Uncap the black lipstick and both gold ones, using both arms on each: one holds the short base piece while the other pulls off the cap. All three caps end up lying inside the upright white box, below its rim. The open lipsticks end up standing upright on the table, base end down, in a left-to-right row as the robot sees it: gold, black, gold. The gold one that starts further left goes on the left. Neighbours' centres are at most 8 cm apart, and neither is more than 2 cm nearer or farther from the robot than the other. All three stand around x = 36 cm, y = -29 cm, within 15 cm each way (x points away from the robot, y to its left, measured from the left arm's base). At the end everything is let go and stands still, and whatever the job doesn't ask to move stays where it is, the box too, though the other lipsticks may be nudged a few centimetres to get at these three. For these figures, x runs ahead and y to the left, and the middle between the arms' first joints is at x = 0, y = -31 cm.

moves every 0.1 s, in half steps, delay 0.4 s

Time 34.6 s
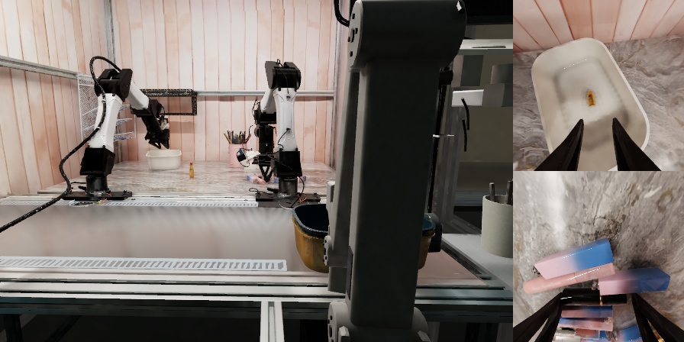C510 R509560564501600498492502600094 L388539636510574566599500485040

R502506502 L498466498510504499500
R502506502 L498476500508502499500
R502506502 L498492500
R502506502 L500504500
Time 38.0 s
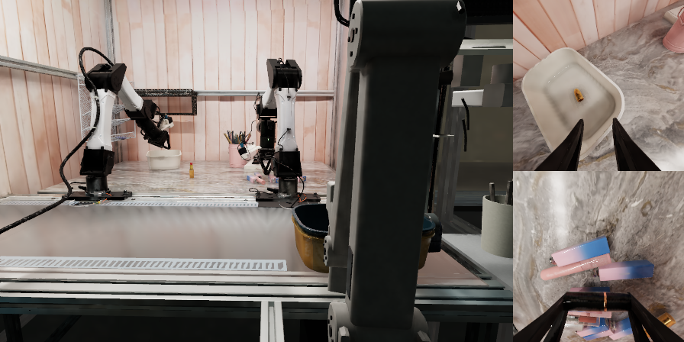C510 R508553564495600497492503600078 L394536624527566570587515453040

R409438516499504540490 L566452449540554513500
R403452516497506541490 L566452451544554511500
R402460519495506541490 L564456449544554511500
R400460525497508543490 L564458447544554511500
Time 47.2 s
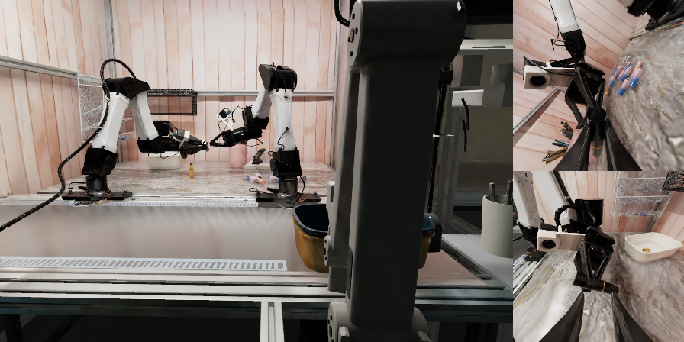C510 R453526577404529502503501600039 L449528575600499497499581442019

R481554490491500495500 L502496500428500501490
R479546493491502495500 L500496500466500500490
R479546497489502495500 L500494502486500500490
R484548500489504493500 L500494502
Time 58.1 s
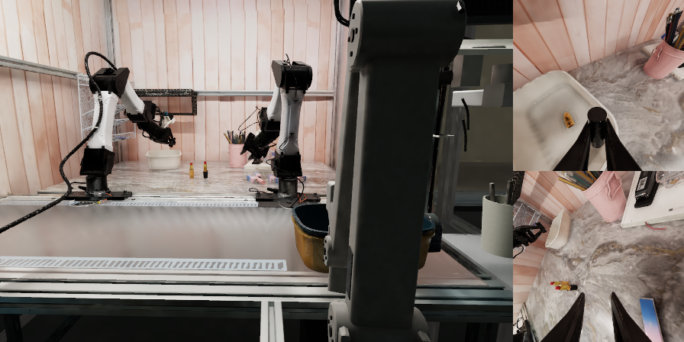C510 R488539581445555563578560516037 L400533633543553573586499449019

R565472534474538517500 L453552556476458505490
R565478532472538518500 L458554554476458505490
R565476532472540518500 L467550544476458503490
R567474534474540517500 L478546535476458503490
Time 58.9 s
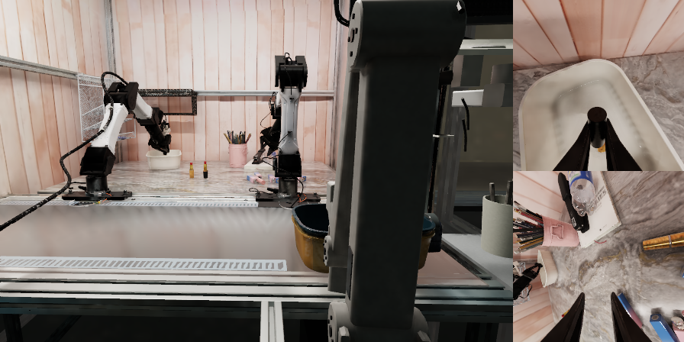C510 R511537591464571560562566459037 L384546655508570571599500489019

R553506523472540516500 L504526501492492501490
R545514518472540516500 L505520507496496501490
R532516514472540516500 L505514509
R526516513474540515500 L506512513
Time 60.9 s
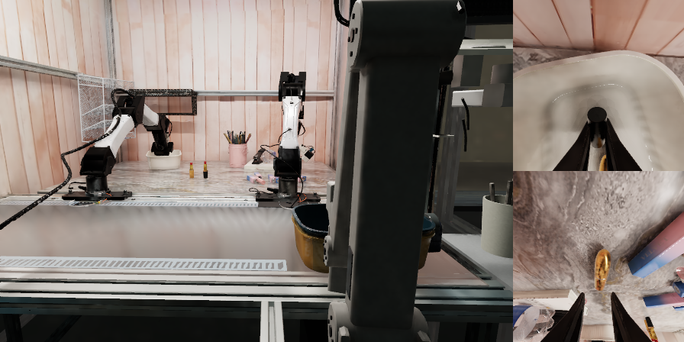C510 R530555599475596512467503406037 L381557661495577563600501508019

R501482504
R501482506
R501486506
R501488504
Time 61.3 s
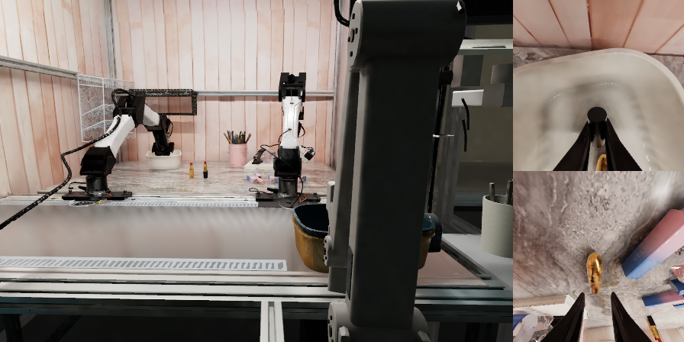C510 R530556598475596509464499407037 L382557661495578563600501507019

R500494500
R498496500
R498496500
hold
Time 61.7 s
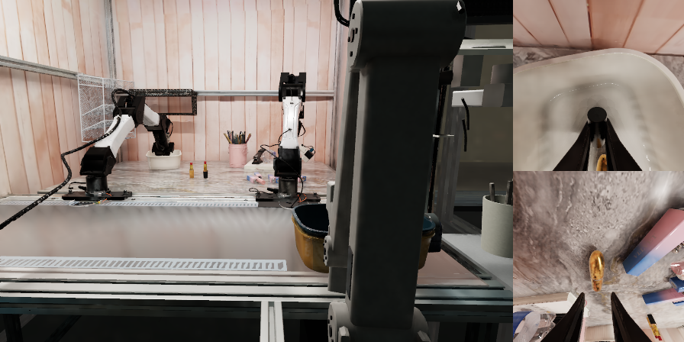C510 R530554598475596510463500407037 L382557661495578563600501507019

hold
hold
R498508502 L498498500500500500514
R496520502 L498500500500500500514
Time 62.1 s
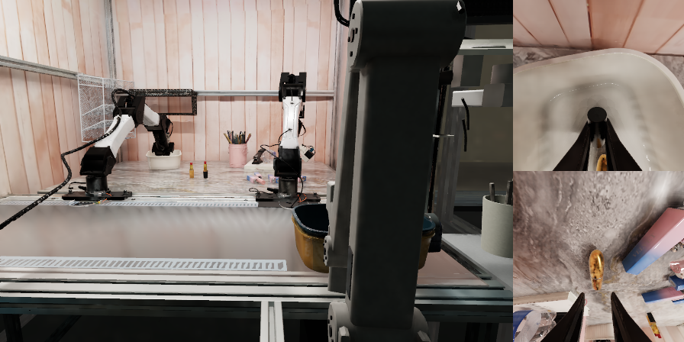C510 R530554598474596510463499407037 L382557661495578563600501507019

R494528503502498500500 L499480492500500500512
R494536501502496500500 L500464482
R496538499 L502442467504508499500
R496538499 L502420453508514499500
R496532499 L503414463510514499500
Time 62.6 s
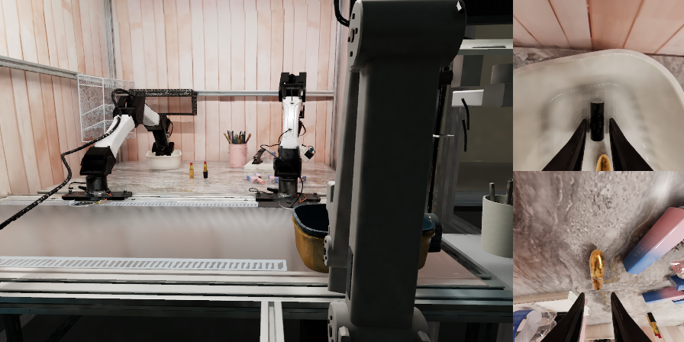C510 R530554599474596510463500407037 L382557661495577563600501507032

R496534497 L507400477520520497509
R497534494 L510410481522524497509
R497534494 L508432467516526500505
R497532492 L505442475514522500500
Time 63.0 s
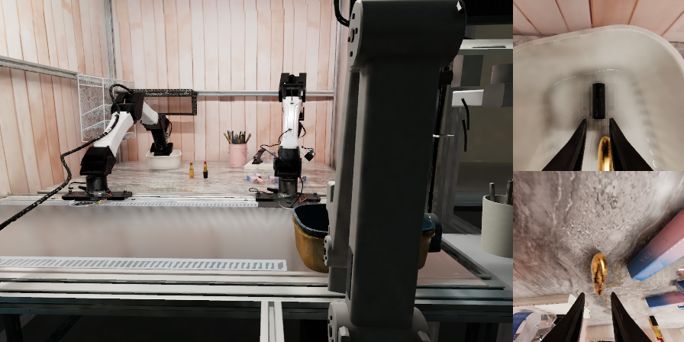C510 R530556599474596512463501407037 L382558656495580560600502506032

R495532493 L502444482514518500500
R495530493 L502446484514518498500
R495530493 L500450482514516498500
R495530493 L500450482514516498500
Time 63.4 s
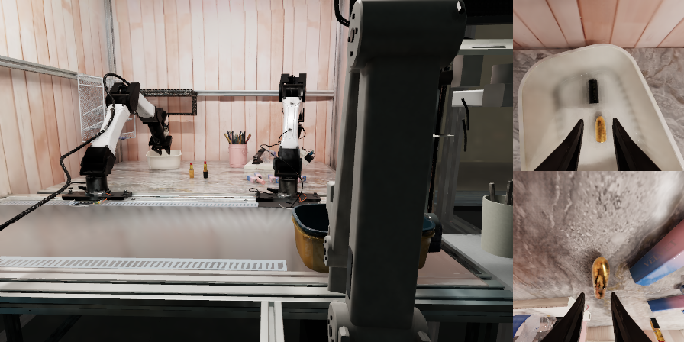C510 R530558600474596512463502407037 L384548651502577564600500497040

R495530493 L498450484514514498500
R495530493 L500450484514514498500
R497530492 L502452484514514500500
R497528492 L500456486512512500500
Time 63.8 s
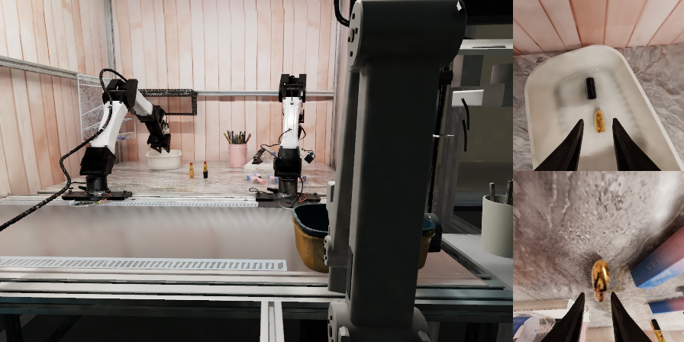C510 R530559600474596512463502407037 L384545648506575566600500491040

R497526492 L501460492510510499500
R495526491 L499464496510508499500
R495524491 L498466496510506499500
R495524491 L498466496508506499500
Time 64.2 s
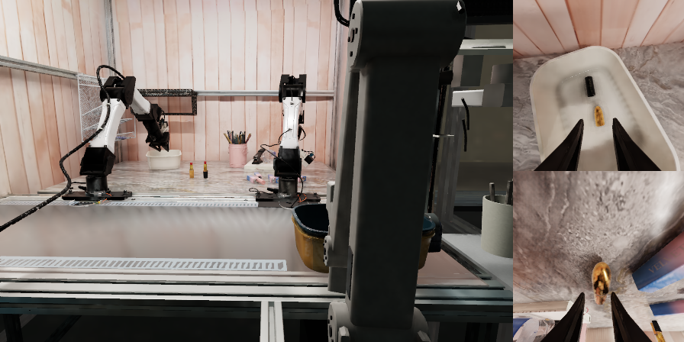C510 R530559600474596512463502407037 L384543646509574567599500487040

R497520492 L497466494508506499500
R498512498 L498470496508504499500
R500506500 L500478498506504499500
R500506498 L502492500
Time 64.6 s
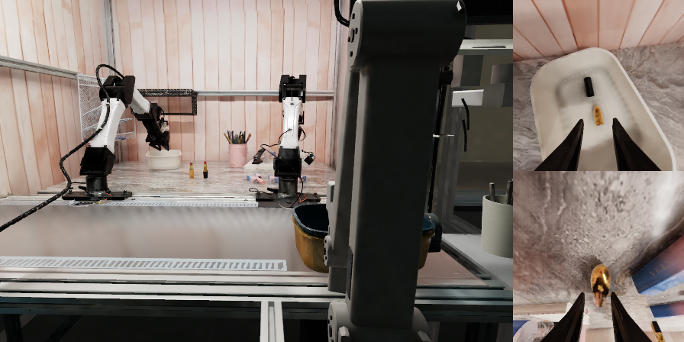C510 R530561599474596512463501407037 L385542646510573568599500485040

R500506498 L502504500
R500506498 L500510498
R500506498 L498510498
R502506498 L498508500
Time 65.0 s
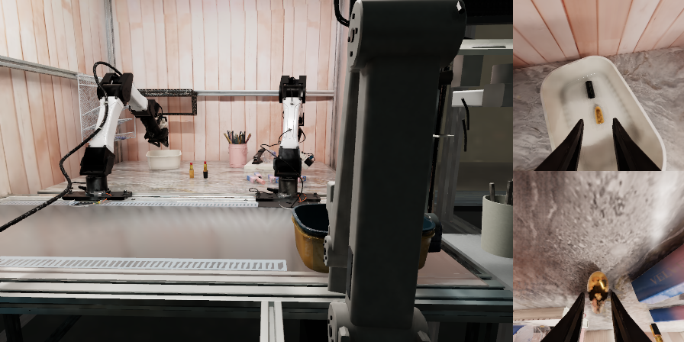C510 R530562599473596511464501407037 L384537645512570570599500483040

R500506498 L498506500
R500506498 L500506500
R500506498 L500506500
R500506498 L500506500
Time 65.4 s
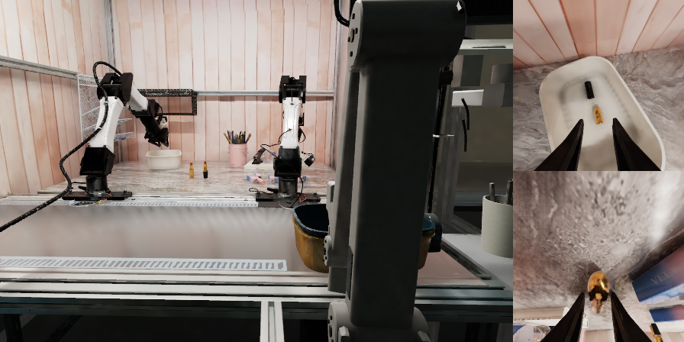C510 R530562599473596511464501407037 L385537645513570570598500482040

R500506498 L500506500
R500504498 L500504500
R500506498 L500504500
R500506498 L500504500
R500504498 L500504500
R500504498 L500504500
R500506498 L500504500
R500506498 L500504500
R500504498 L500504500
R500504498498500500463 L511502491504508499500
R500504498498500500463 L524500479508516499500
R499486494496500501482 L540494463512526496500
R499466496496500501482 L555470457518532496500
R499438496506490501482 L564438462528534494500
R498408500517482504490 L568424467531536492500
R499410506521482503490 L560434480528528494500
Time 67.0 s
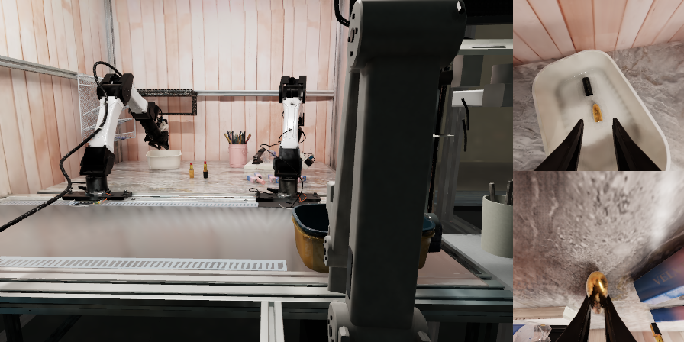C510 R530562599473596512464501407019 L385540644514571569598500481040

R485386506531478504490 L560446478523528493500
R474370505539476505490 L557456473521528493500
R472374500537476505490 L553462469519526493500
R454390488541472507490 L560456464521528493500
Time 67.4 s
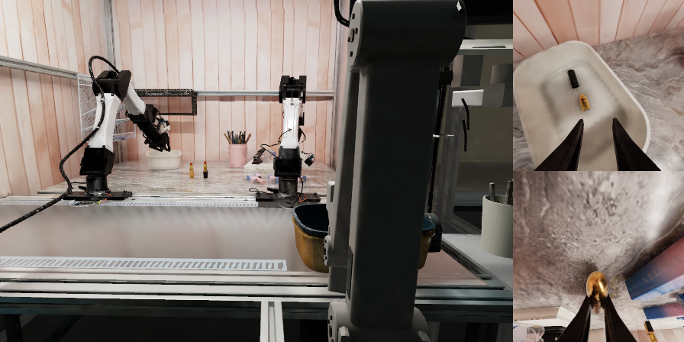C510 R529561597471595508469499405019 L391541635525568569595498468040

R439412480541466507490 L568448461523532491500
R420432470545462508490 L573448454525536491500
R413434479552458510490 L577446452525538489500
R412436487560458509490 L576448450525538489500
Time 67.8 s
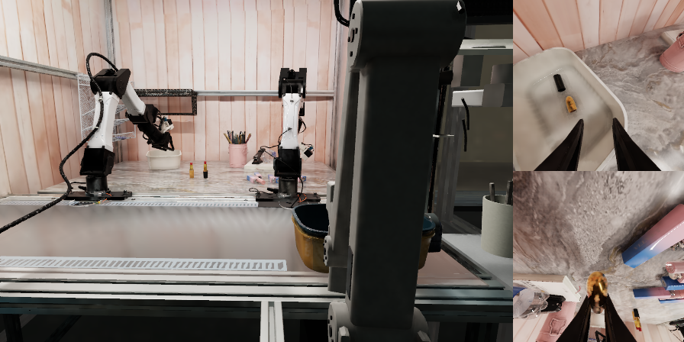C510 R527549597468593518478511403019 L396540631534563570591497458040

R415436495562460510490 L576450448523538487500
R415438497564460510490 L576452446523538487500
R413436499564460512490 L576452446523538487500
R413436499564458512490 L576452444522538485500
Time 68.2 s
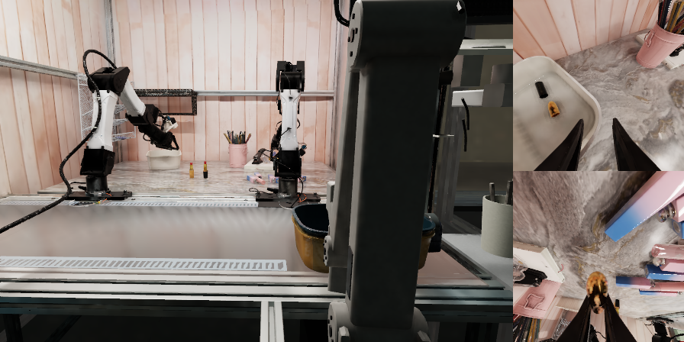C510 R517546589461590521493519402019 L404538624544558568585497448040

R411434499564458514490 L576454444522538485500
R411432501566458514490 L573454442522538483500
R409432499566460514490 L573454442522538483500
R407430502567460516490 L573454440520538483500
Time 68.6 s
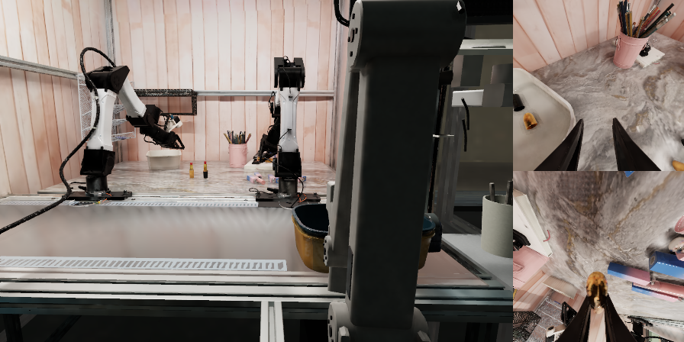C510 R503545581451582530512540409019 L414536616559551563574496433040

R404428504567460516490 L573452438520538483500
R407428510567458518490 L571454437520538481500
R407426514567458518490 L568456433518538482500
R418424519569458519490 L566460433518538482500
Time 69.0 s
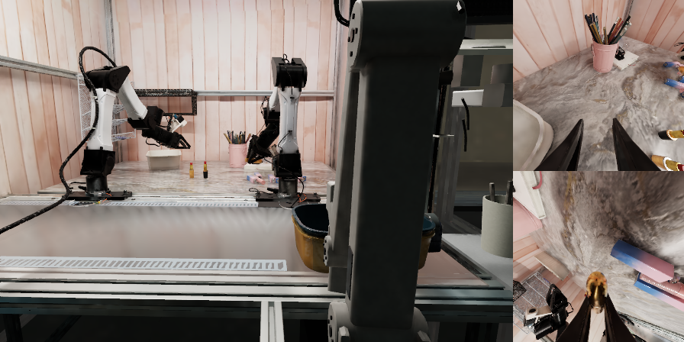C510 R490545575441573534527557423019 L423534608571543555563494423040

R424426520569458519490 L566460431516538480500
R434434521567458520490 L562460434516538480500
R440440520563456518490 L558464434514536480500
R448440519563456518490 L549470441511536478500
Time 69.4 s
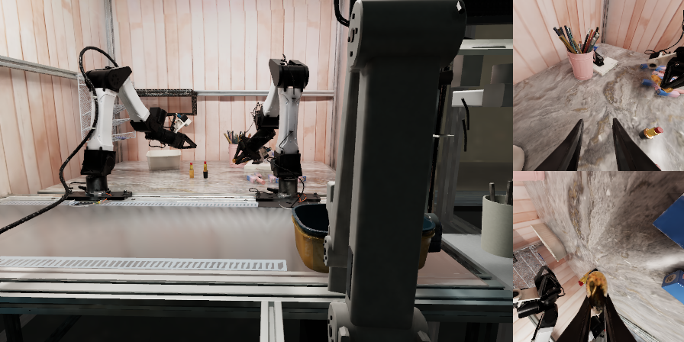C510 R478544572430563534537572442019 L432532600582535545550494413040

R452438516565454518490 L543478444507536479500
R455436514567452520490 L538486451505536479500
R459438511565452520490 L534494451502538482500
R463438511565452520490 L530496454502538482500
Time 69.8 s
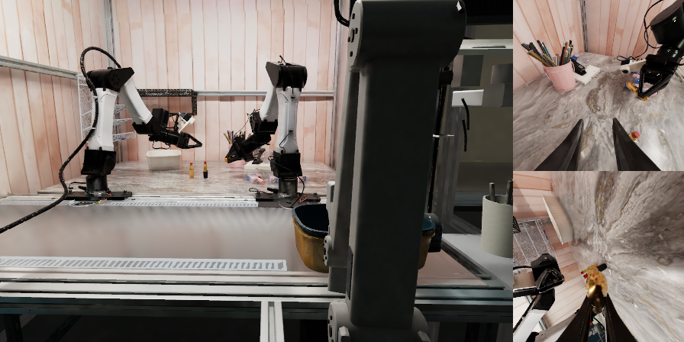C510 R470543573421552532541584466019 L441529592591526533535496406040

R465434512567452520490 L527494456502540482500
R464430519561460518490 L523490461502540482500
R467426524555468517490 L522486465502540482500
R475430523588464507490 L522480469501540480500
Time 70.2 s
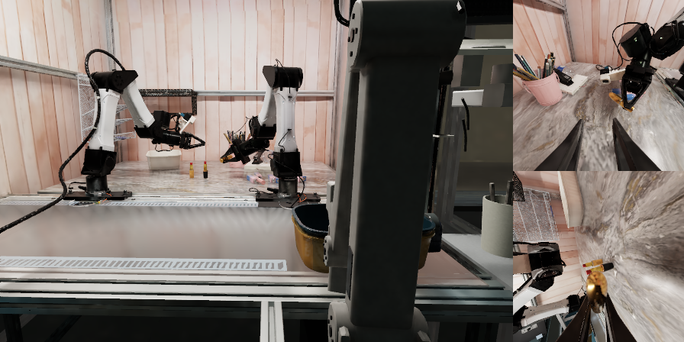C510 R465544572412542524541591490019 L445528587597517520520497402040

R482434518623456496490 L519478471503538479500
R486440518654450488490 L517480472502534484500
R488442518669446484490 L517482472502530486500
R488442518675444484490 L517480474503522490500
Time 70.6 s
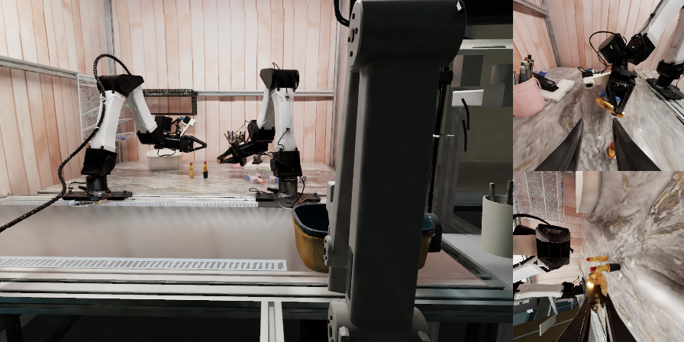C510 R461543572408535515537592513019 L447530582599509504504495400040

R490444517679442481490 L517484476503516494500
R490446517636456489490 L514488480502510498500
R490446515592470496490 L510492487502508498500
R490446515555482503490 L509494491
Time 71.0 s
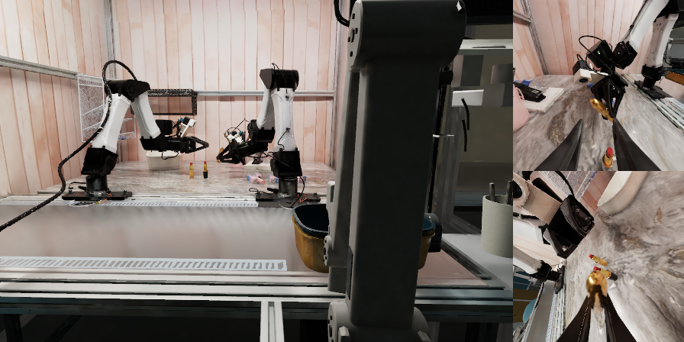C510 R461542572407534514535571561019 L449529580600502492492494400040

R490446515537488507490 L507494491
R490446515527492509490 L507496493
R490446515521494509490 L507498493
R492452515517494510490 L507500495
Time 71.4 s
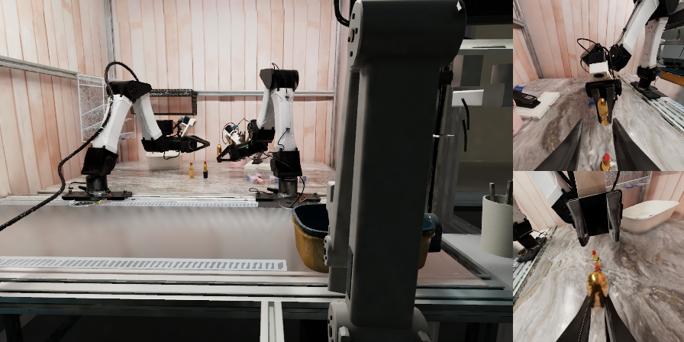C510 R461541572407535514521516597019 L450528578599499487487497401040

R495462509513496506490 L506498497
R496474502509498505490
R498484498
R500490500
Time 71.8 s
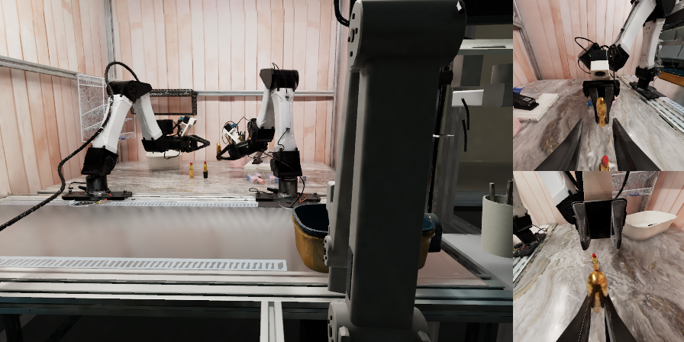C510 R460540573407534514518508598019 L450527578599499486486497401040

hold
R502504500
R502506498
R502506498
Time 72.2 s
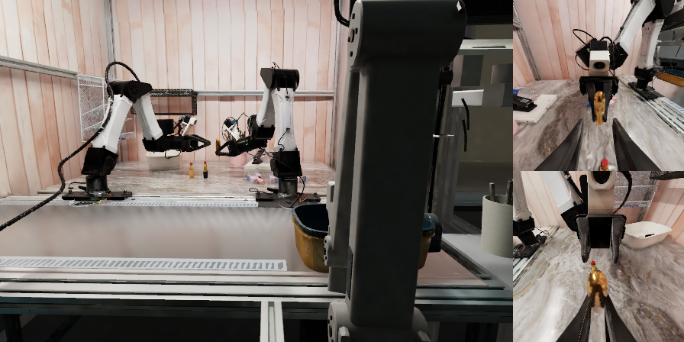C510 R459535574405529514515502599019 L451527577599499485485497401040

R502506498
R502506498
R502506498
R502506498
R502506498
R500506498
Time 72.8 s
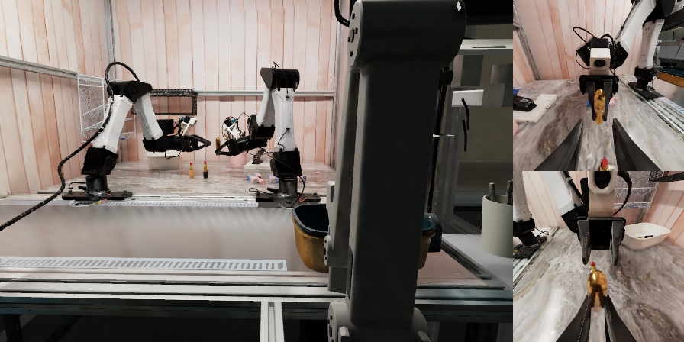C510 R459534574405529514515501599019 L451527577599499485485497401040

R500506498
R500504500
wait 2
L514500496
L527498491
L535496489
L535498491500498502500
L528498498
L525498503500494502500
L521496503502494502500
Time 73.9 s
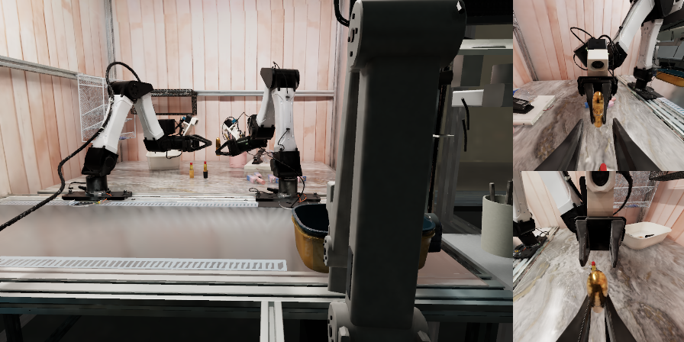C510 R459535574405529514515502599019 L453527576599499483483496402040

L519494504504494499500
L517492504504496499500
L516492502504496499500
L516492502
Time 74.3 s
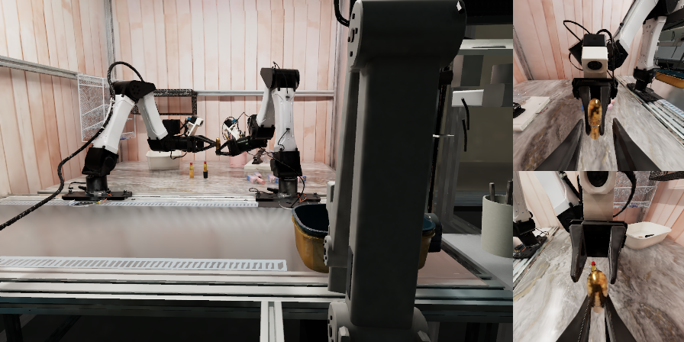C510 R459535574405529514516502599019 L458527574598500482482495402040

L518496502
L512496502
L507496505
L503498506
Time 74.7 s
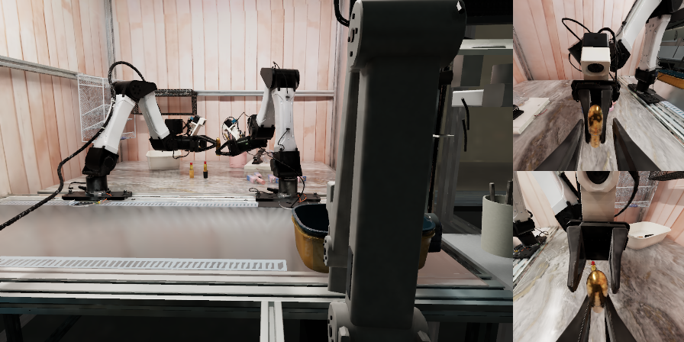C510 R459535574406529514516502599019 L461527574599500483483495402040

L501498504
L501498504
L501498504
hold
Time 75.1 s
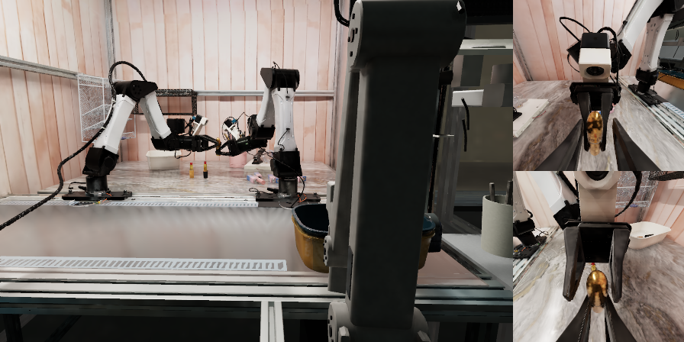C510 R459535574406529515516502599019 L462527573599501483483495402040

L500498502502498500460
L500496500502498500460
L500498500502500500482
L500498500500500500483
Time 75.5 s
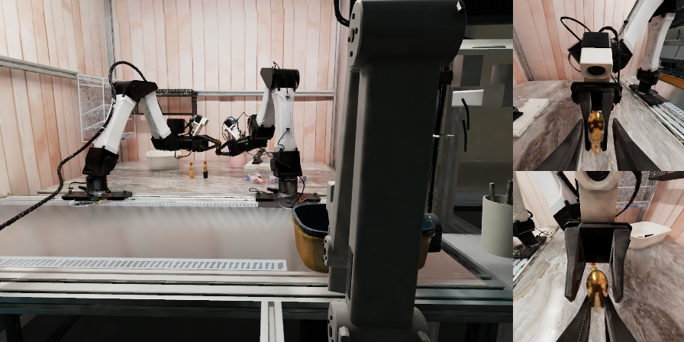C510 R459535574406529515516502599019 L462527574599501484484495401040

L500496500500500500483
hold
R500510500 L498478500
R500520500 L496456501
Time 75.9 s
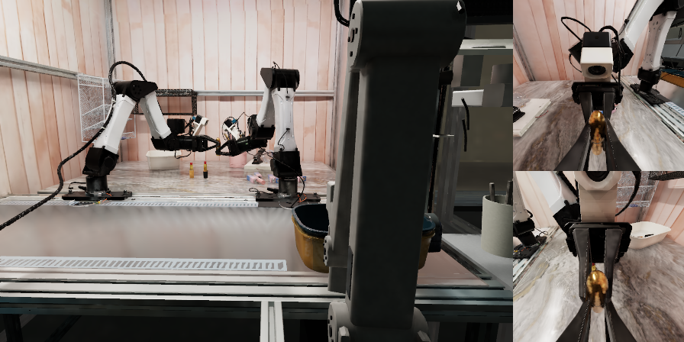C510 R459535574406530515516502599019 L463527574599501484485496401019

R500530500 L496438501
R500540498 L494420501
R502552498 L494404501
R506562499501502494490 L494384501505502493490
R506572501503504490490 L494382501507504489490
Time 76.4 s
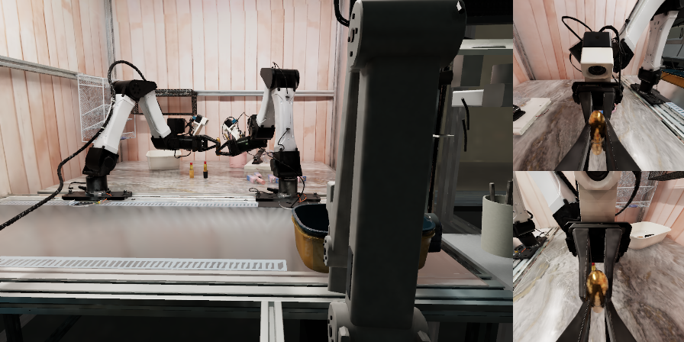C510 R459535574405528514515503599019 L462527574599502485485495401019

R508582501504506487490 L494378501508504487490
R508592501504516485490 L492384497508506487490
R504562503507522491490 L489434491503506494490
R499538510513528494490 L491482493496506499490
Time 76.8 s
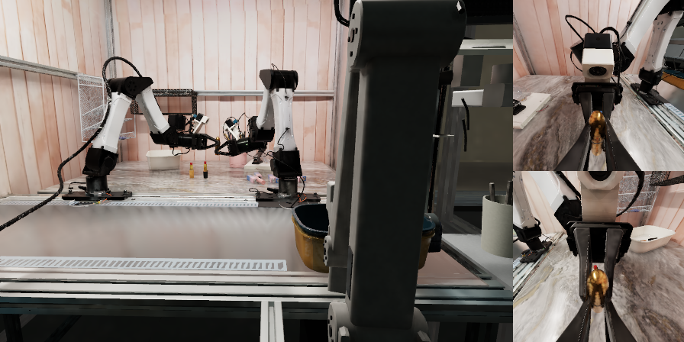C510 R458534574403524511512505599019 L462526574599506487487491401019

R496530515512532496490 L492496497494504501490
R496522517510534499490 L492494499
R499516520508536499490 L492494499
R501510520508538499490 L492494499
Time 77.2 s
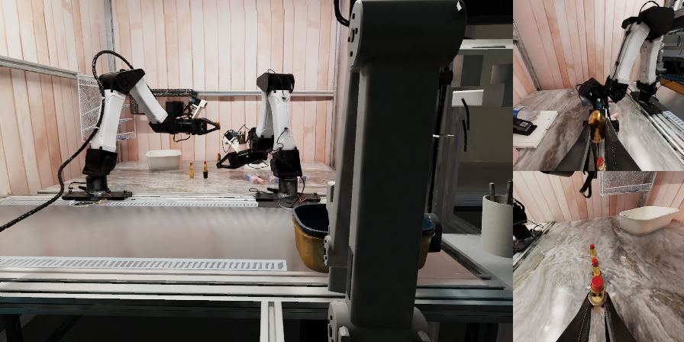C510 R460549572407532517520508598019 L462510574599501486486499401019

R501506522508538499490 L492494499
R503504520508530501490 L494494501
R503504520508524503490 L494494501
R504504518508516503490 L498494500
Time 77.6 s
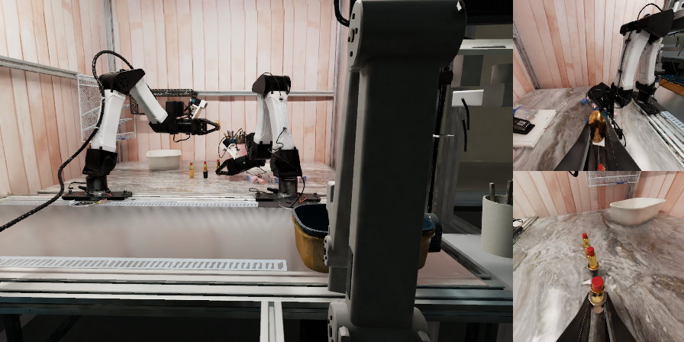C510 R459555572411535528532506594019 L462510574599501485486498401019

R501504510506510503490 L500494500
R499504506506504503490 L500494500
R498508502 L500494500
R498508500 L500494500
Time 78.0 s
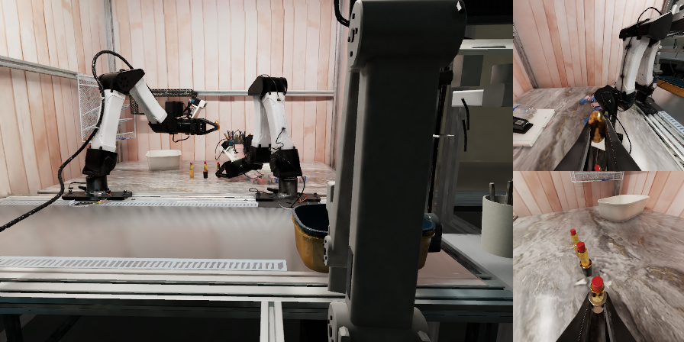C510 R460558573417536542546504589019 L461510574599501484484496401019

R500508500 L500494500
R500508498 L500496500
R500508498
R500508498
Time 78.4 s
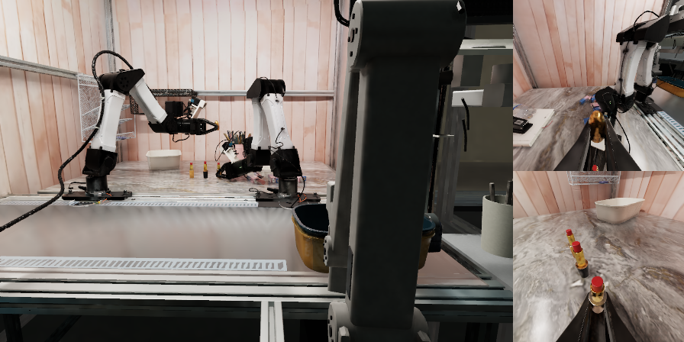C510 R459558575417534544548502588019 L461510574599501484484496401019

R500508498
R500508498
R499508496
R499508496
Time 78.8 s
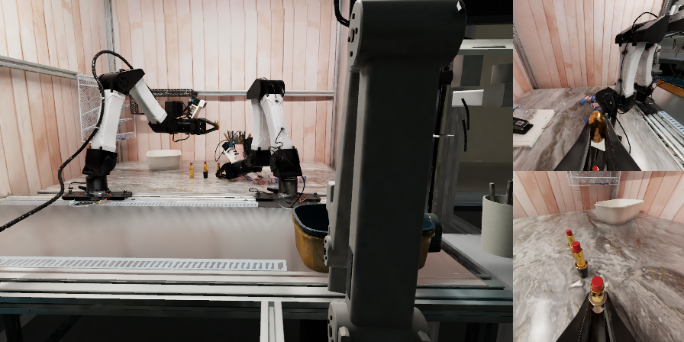C510 R459558575417533544548502588019 L461510574599501484484496401019

R501508496
R501508496
R501508496
R501508496
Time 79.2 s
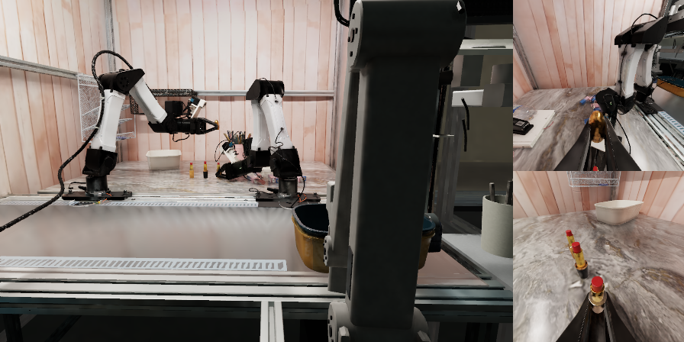C510 R459558575417532545548501588019 L461509574599501484484497401019

R501508496
R501508496
R501508496
R501506496
R501506496
R501506496
R502506498
R502506498
R502506498
R502506498
R502506498
R502506498
R502500498498500498520 L486506514499490508490
R502494498498500498520 L473510528500478516490
R502492500500500498517 L455518546501470522490
R503486508 L445528557501466526490
R512482502 L439542562498466529490
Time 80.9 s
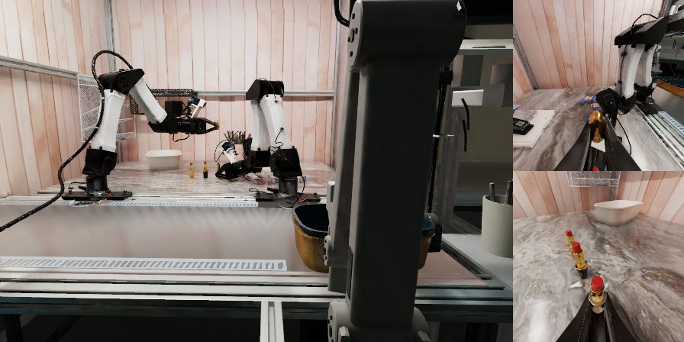C510 R459558575417532545548501588019 L461509574599501484484497401019

R522478497 L440550564494466531490
R537466487 L439550560492466531490
R547452486504504503500 L439544558492466531490
R545432486507502505500 L437540556492466529490
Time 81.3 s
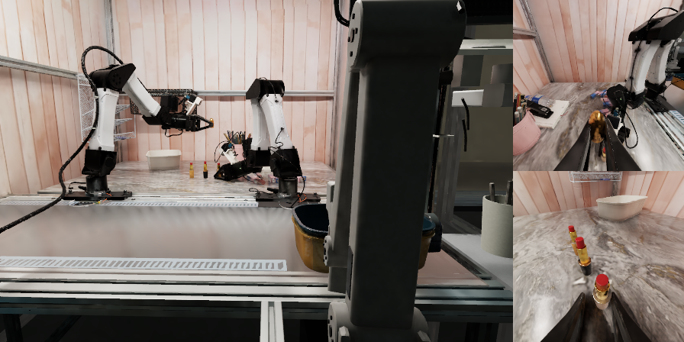C510 R459559573417535543547503588037 L454508581600509499499499400019

R535412491513498506500 L437538556492466529490
R522394499519494508500 L435538557492468529490
R516384502523494509500 L435536557490468530490
R514386500523492507500 L435536557487468528490
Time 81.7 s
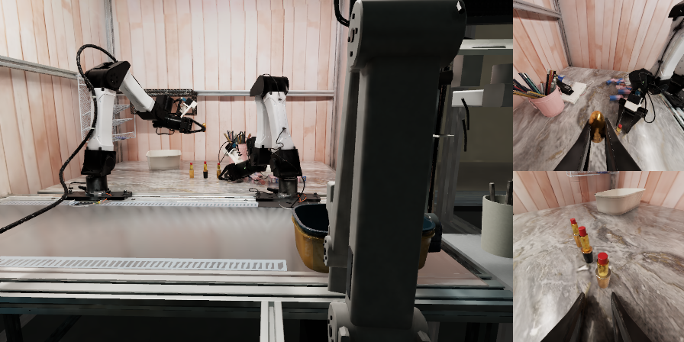C510 R466560569419540543550507586037 L444513591596522517518497402019

R512390498519492508500 L435542557485466528490
R506414501519492506500 L435548557483466526490
R497434508519492506500 L433554559481466527490
R492444517521494505500 L431560561477466527490
